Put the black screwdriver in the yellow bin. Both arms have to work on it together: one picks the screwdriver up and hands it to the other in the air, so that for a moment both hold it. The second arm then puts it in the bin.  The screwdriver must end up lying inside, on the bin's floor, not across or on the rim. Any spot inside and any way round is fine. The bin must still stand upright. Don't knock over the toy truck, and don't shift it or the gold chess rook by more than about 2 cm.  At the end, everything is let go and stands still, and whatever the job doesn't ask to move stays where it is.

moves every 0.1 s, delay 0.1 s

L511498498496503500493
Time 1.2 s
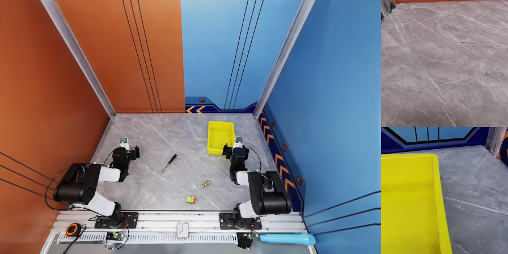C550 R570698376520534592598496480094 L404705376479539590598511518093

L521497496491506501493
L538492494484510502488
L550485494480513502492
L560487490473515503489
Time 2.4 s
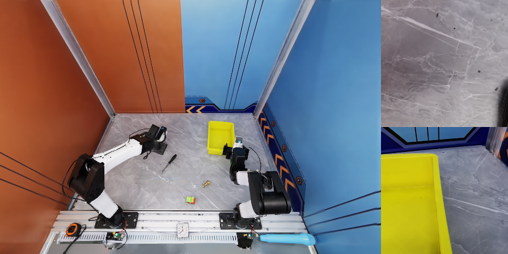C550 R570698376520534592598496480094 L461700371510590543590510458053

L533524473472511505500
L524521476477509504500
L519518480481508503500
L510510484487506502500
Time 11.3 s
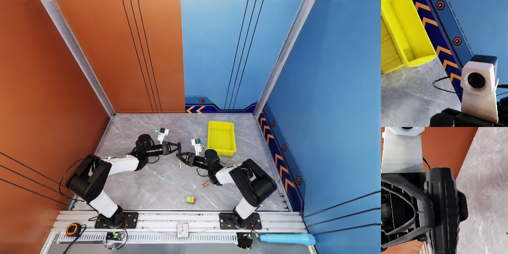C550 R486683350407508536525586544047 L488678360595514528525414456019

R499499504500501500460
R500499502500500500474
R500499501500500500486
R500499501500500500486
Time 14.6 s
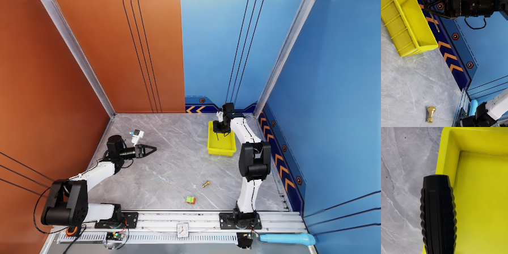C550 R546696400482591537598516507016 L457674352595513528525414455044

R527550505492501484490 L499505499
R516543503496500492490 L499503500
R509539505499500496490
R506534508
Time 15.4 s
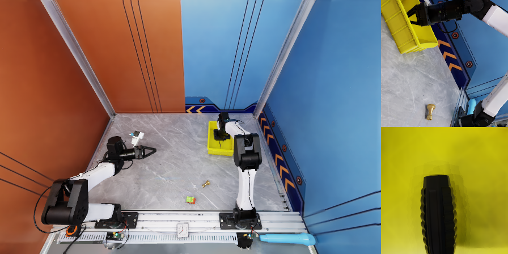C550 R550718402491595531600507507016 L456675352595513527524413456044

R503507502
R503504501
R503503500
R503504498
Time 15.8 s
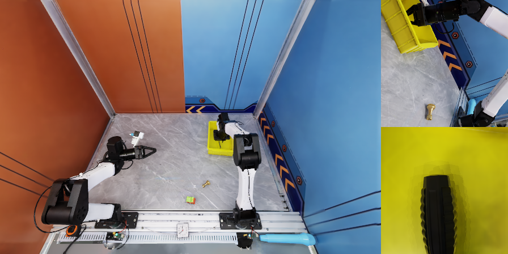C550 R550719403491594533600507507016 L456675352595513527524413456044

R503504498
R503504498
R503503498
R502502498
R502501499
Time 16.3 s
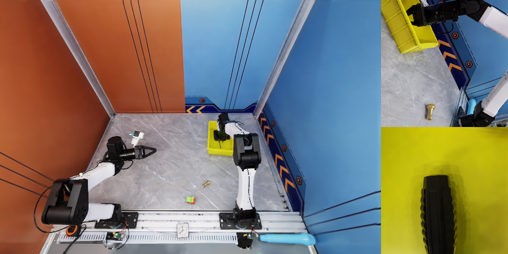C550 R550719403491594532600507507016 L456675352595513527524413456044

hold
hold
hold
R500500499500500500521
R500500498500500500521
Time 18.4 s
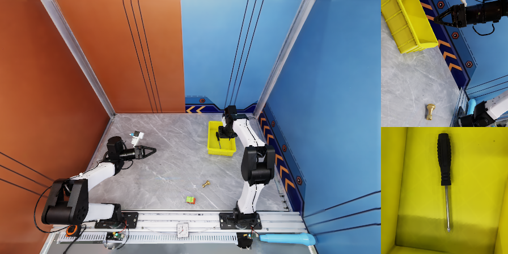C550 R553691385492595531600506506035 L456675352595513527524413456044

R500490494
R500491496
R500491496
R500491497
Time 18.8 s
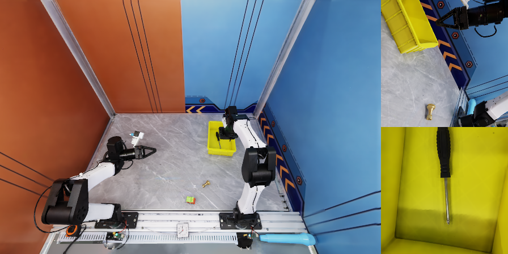C550 R553690384492595531600506506035 L456675352595513527524413456044

R500493498
R500497499
hold
hold
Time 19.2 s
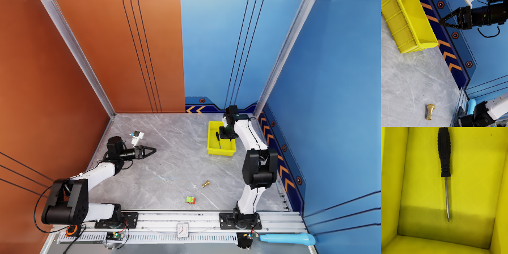C550 R553688384492594532600506507035 L456675352595513527524413456044

hold
hold
hold
hold
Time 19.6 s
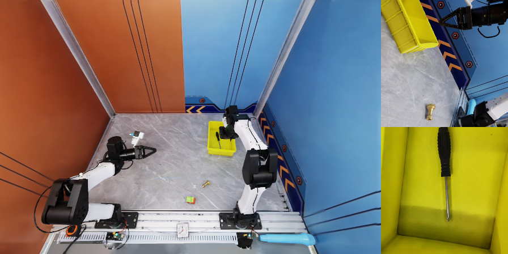C550 R553688384492594532600506507035 L456675352595513528524413456044

hold
hold
hold
hold
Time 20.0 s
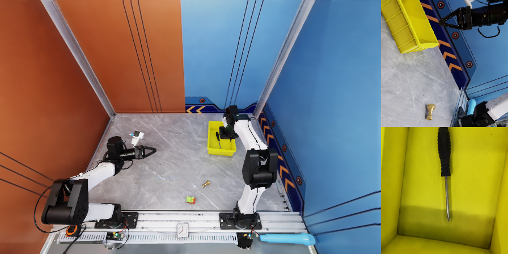C550 R553688384492594532600506507035 L456675352595513528524413456044

hold
hold
hold
hold
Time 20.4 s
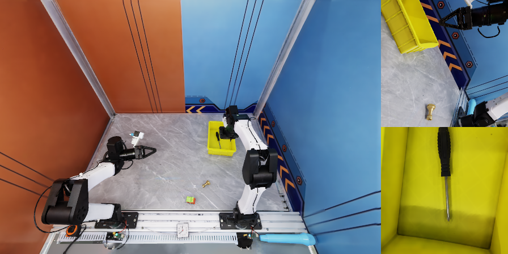C550 R553688384492594532600506507035 L456675352595513528524413456044

done
